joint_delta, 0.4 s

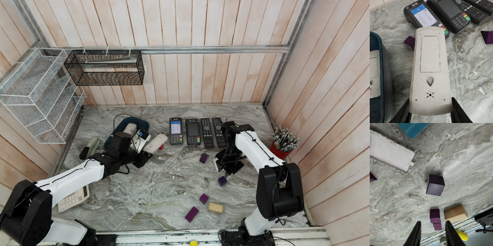R joints 10 91 69 -73 -10 60, 243 -234 102, -13 16 -98, -78 -63 0, 32. L joints -27 82 47 -8 8 7, 340 104 119, 57 -46 -68, -62 -78 1, 48. Camera -138 -68 891, 64 -1 -77, -2 -100 -1

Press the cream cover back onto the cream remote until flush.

R500500499500500500499 L575553606375524541493
